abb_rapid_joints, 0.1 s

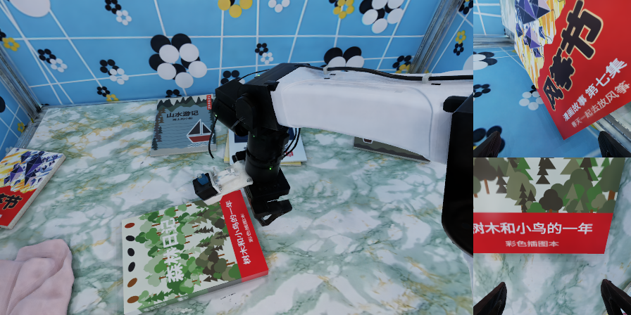R joints 38 121 98 -67 -4 -65, 316 -44 74, -3 7 -100, 98 22 -1, 93. L joints 47 109 47 24 29 110, 364 571 48, 82 16 -55, -54 -12 -83, 93. Camera 21 3 542, 65 -2 -76, -7 -100 -3
T_ROB_R: MoveAbsJ [37.9,120.6,98.3,-66.8,-4.4,-65.3], vmax, fine, tool0;
T_ROB_R: g_MoveTo 92.8;
T_ROB_L: MoveAbsJ [47.1,109.2,46.7,24.3,29.1,109.6], vmax, fine, tool0;
T_ROB_L: g_MoveTo 93.2;

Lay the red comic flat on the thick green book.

T_ROB_R: g_MoveTo 93.2;
T_ROB_L: MoveAbsJ [47.0,112.0,44.9,29.3,28.9,109.6], vmax, fine, tool0;
